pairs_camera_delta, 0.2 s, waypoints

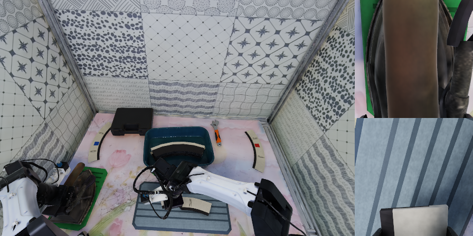R -40 332 703, -25 66 71, -25 -75 61, 56. L -446 308 671, 1 51 86, 100 5 -4, 79. Camera 820, 2 -69 -72

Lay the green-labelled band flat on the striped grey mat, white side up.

R: position x=-24 y=+21 z=+22 rotation rx=-1.7 ry=-1.4 rz=-3.0 grip=-11 | L: position x=+0 y=+0 z=+0 rotation rx=+0.0 ry=+0.1 rz=+0.1 grip=-1
